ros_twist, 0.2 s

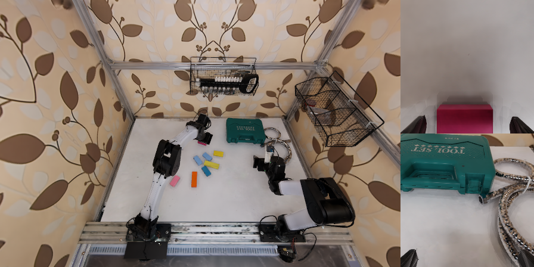R 367 -292 70, 90 -4 -44, -3 -100 2, 93. L 523 53 41, 40 -17 -90, -39 -92 0, 80. Camera -127 59 889, 63 1 -77, 1 -100 -1

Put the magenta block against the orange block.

right_twist: {linear: {x: 0.000, y: 0.000, z: 0.000}, angular: {x: 0.00, y: 0.00, z: 0.00}}
right_gripper: {position: 0.093}
left_twist: {linear: {x: 0.001, y: 0.001, z: -0.029}, angular: {x: 0.02, y: 0.02, z: 0.03}}
left_gripper: {position: 0.080}
